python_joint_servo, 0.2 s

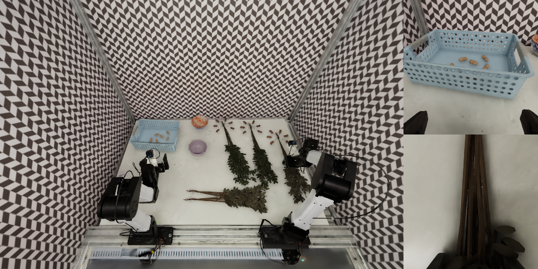R joints -25 106 60 -21 -12 -27, 371 -439 14, 40 3 -91, 7 -100 0, 55. L joints 0 90 12 65 -6 -1, 363 326 101, 96 11 -24, 12 -99 0, 95. Camera -115 55 888, 63 2 -78, 0 -100 -2
right.servo_j([-0.434, 1.857, 1.043, -0.375, -0.210, -0.465])
right.gripper.move(0.055)
left.servo_j([0.002, 1.566, 0.205, 1.137, -0.110, -0.024])
left.gripper.move(0.095)

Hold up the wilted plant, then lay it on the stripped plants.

right.servo_j([-0.434, 1.869, 1.040, -0.399, -0.190, -0.464])
right.gripper.move(0.047)
